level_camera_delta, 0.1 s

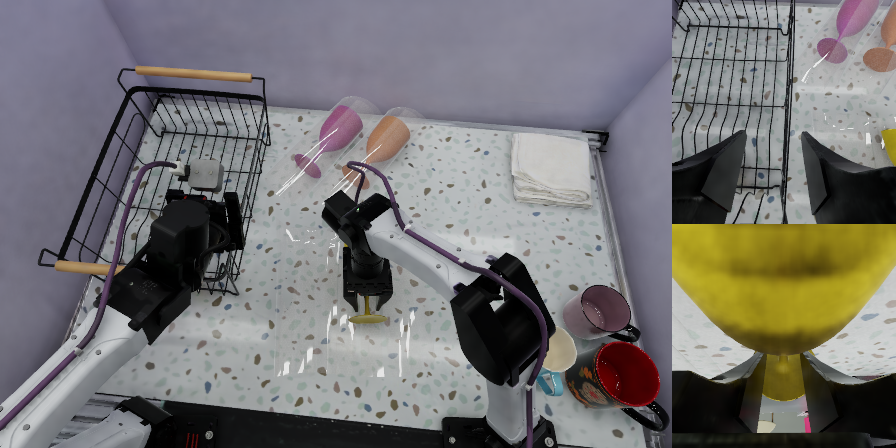R 58 822 231, 4 99 -11, 100 -4 1, 37. L -202 663 345, 4 45 89, 100 1 -5, 55. Camera 867, 0 90 44, 100 0 0

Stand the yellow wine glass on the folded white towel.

R499503503499500503499 L500500500500500500501
